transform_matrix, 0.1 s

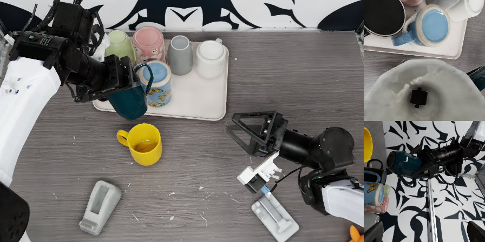R 302 -94 238, 36 93 9, -23 0 97, 93. L 410 148 215, 27 -41 -87, 4 -90 43, 83. Camera 1 19 860, 45 -1 -89, -1 -100 0
right matrix: -0.905 -0.233 0.356 0.302 0.366 0.000 0.931 -0.094 -0.217 0.972 0.085 0.238; gripper: 0.093
left matrix: 0.962 0.041 0.271 0.410 0.153 -0.901 -0.406 0.148 0.227 0.431 -0.873 0.215; gripper: 0.083

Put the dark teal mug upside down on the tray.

right matrix: -0.884 -0.332 0.328 0.296 0.343 0.014 0.939 -0.095 -0.316 0.943 0.102 0.234; gripper: 0.094
left matrix: 0.966 0.052 0.255 0.386 0.176 -0.853 -0.491 0.117 0.192 0.519 -0.833 0.250; gripper: 0.066
